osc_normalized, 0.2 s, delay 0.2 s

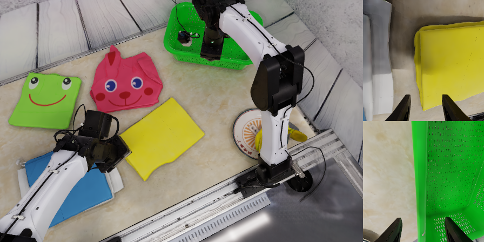R 454 -320 136, 20 -15 -97, 79 -56 25, 55. L 251 103 64, 6 -26 -96, 24 -93 27, 42. Camera 4 2 809, 34 -15 -93, -42 -91 0

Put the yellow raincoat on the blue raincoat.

[0.000, 0.000, 0.000, 0.000, 0.000, 0.000, -0.26, 0.000, 0.001, -0.002, 0.003, 0.002, 0.001, 0.03]
